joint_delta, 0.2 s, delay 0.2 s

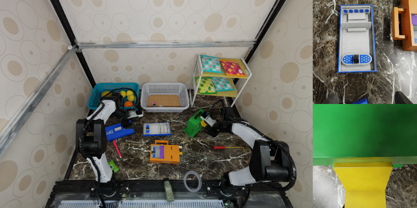R joints -2 84 50 -33 -23 -41, 319 -257 82, 36 37 -86, 68 -73 -3, 24. L joints -2 105 81 -65 40 88, 340 186 129, -1 -64 -77, -100 -1 2, 65. Camera -122 65 875, 64 0 -77, 0 -100 0

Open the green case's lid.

R503471528482483503484 L500500500500500500501
